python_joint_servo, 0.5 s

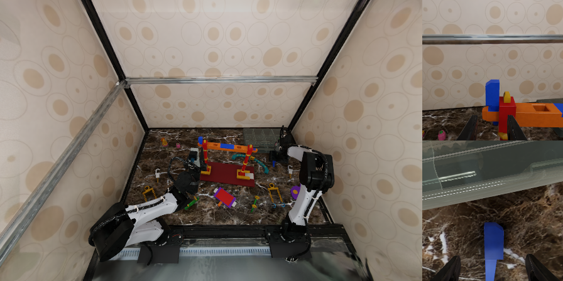R joints -7 114 73 -29 2 4, 429 -373 30, 34 -7 -94, -23 -97 0, 65. L joints -47 66 27 53 -39 9, 309 121 308, 98 -14 17, -14 -99 -1, 28. Camera -126 71 897, 65 -2 -76, -2 -100 0
right.servo_j([-0.125, 1.985, 1.269, -0.503, 0.030, 0.075])
right.gripper.move(0.065)
left.servo_j([-0.819, 1.154, 0.470, 0.921, -0.684, 0.157])
left.gripper.move(0.028)

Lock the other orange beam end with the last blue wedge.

right.servo_j([-0.130, 2.020, 1.250, -0.445, 0.026, 0.062])
right.gripper.move(0.066)
left.gripper.move(0.029)
